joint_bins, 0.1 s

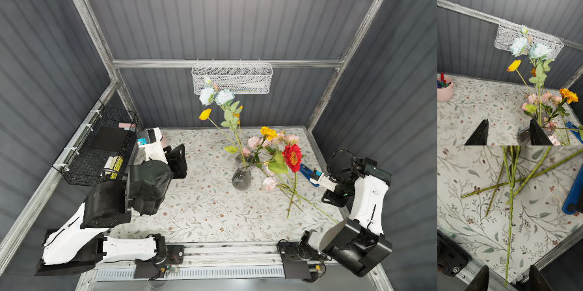R joints -39 70 65 -81 -11 -85, 174 -400 174, 18 12 -98, 73 -68 5, 40. L joints -72 60 97 -62 -60 -38, 198 177 486, 96 -17 -21, -10 -95 29, 38. Camera -123 56 894, 63 -1 -78, -2 -100 0

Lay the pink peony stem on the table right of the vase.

128 128 128 128 128 128 113 128 128 128 128 128 128 108
